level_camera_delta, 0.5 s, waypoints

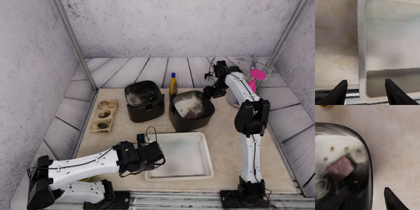R 281 731 681, -16 95 25, 95 8 31, 54. L -74 743 305, 11 92 38, 99 -13 3, 57. Camera 880, -2 76 65, 100 3 0

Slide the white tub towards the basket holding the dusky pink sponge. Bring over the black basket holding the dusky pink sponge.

R501537510506500501499 L508551505500501500485
